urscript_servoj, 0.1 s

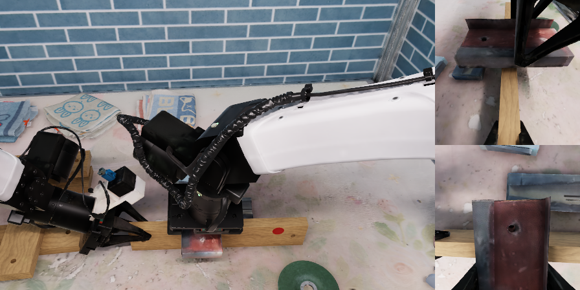R joints 59 104 72 -44 15 55, 232 5 79, 34 9 -94, 6 -100 -8, 62. L joints -13 98 33 0 58 62, 243 101 46, 3 -87 -49, -100 -3 -1, 18. Camera -124 1 561, 75 -4 -66, -3 -100 3
servoj([1.0371, 1.8130, 1.2642, -0.7635, 0.2561, 0.9597]) # right
rq_move(86) # right
servoj([-0.2291, 1.7087, 0.5728, -0.0009, 1.0090, 1.0735]) # left
rq_move(206) # left

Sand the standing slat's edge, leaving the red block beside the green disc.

servoj([1.0288, 1.8414, 1.2964, -0.8685, 0.3248, 0.9661]) # right
rq_move(196) # right
rq_move(255) # left
